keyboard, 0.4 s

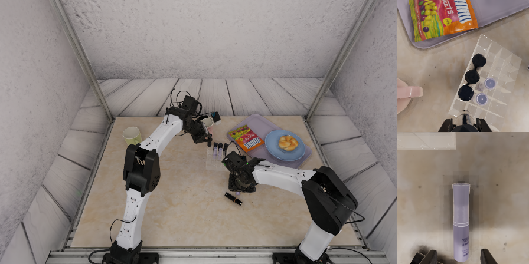R 173 842 419, 3 96 26, 99 1 -14, 38. L 44 730 604, 62 76 16, 29 -3 -96, 19. Camera 887, 0 75 66, 100 0 0

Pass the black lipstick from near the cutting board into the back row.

R> w1 L> d1 f10 w2 i1 x19
